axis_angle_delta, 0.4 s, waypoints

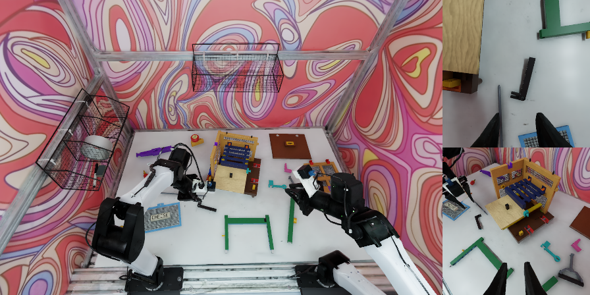R 219 -170 263, 64 57 -51, 66 -75 -2, 19. L 282 158 106, 6 -39 -92, -99 11 -11, 37. Camera -119 63 905, 63 -1 -77, -2 -100 -1

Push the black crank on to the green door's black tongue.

right position: -0.1 -0.5 -0.3; rotation: -0.30 0.33 -0.89 1.7; gripper: 1.8
left position: -0.3 0.2 -1.7; rotation: 0.19 0.38 -0.90 9.6; gripper: 3.7
